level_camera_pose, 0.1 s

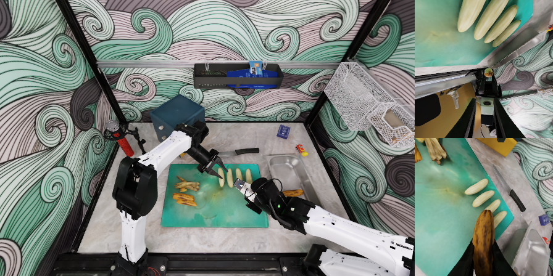R 168 691 307, -25 71 65, 56 -44 70, 25. L 60 629 353, 73 59 -33, 63 -41 66, 29. Camera 799, 0 76 65, 100 0 0
R542673327475571565556456570025 L515657338573559467563459566029

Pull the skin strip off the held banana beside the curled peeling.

R538669330475563574563453562024 L519656338574556464564454561029
